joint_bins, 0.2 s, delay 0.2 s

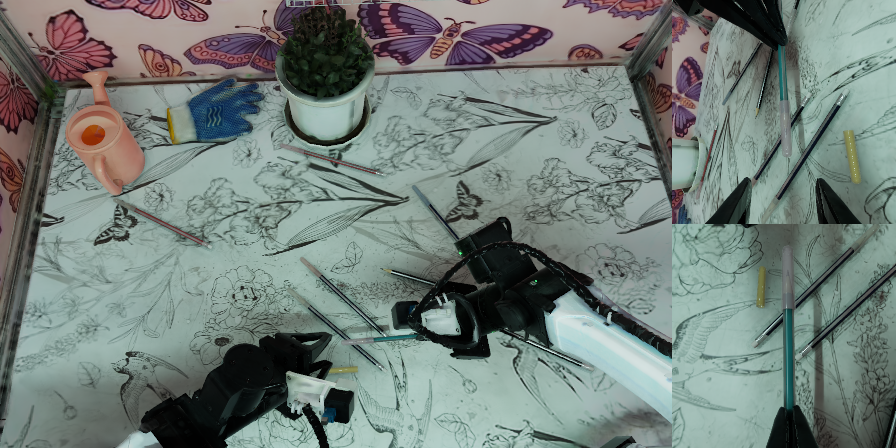R joints 29 85 48 -35 -30 -59, 217 -89 74, -2 57 -82, 100 4 0, 6. L joints -49 62 15 15 4 59, 195 58 86, 50 -69 -53, -72 2 -70, 43. Camera 21 38 893, 42 -1 -91, -5 -100 -1

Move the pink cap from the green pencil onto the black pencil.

128 128 128 128 128 128 0 120 141 134 135 118 122 116
